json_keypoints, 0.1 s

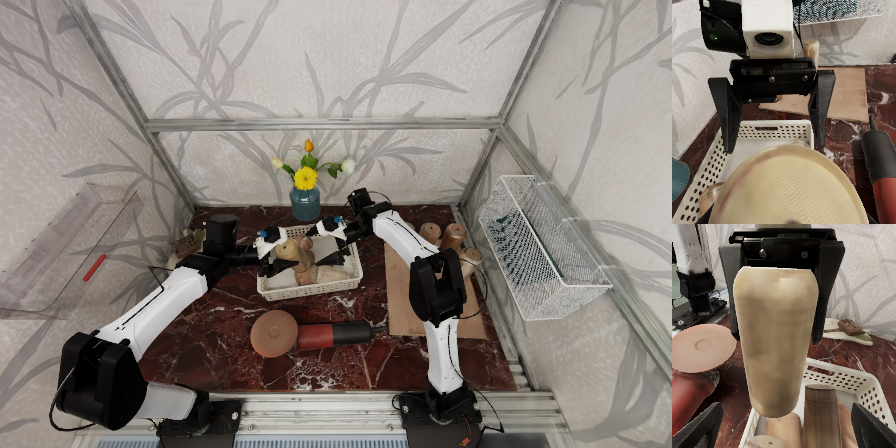R 369 5 230, -23 93 -28, 94 28 17, 93. L 338 67 257, 27 -89 -36, -96 -23 -17, 62. Camera -91 -45 878, 64 -1 -76, -4 -100 -1
{"right": {"points": [397.1, -106.6, 263.1, 315.9, -10.8, 220.2, 422.9, 21.5, 239.7]}, "left": {"points": [304.6, 174.4, 300.1, 298.1, 58.0, 250.1, 377.1, 76.7, 263.9]}}

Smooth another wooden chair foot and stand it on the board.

{"right": {"points": [395.2, -106.6, 264.3, 313.4, -10.6, 221.9, 421.6, 21.9, 242.0]}, "left": {"points": [307.1, 173.2, 301.4, 321.7, 61.6, 255.2, 360.8, 71.0, 262.9]}}
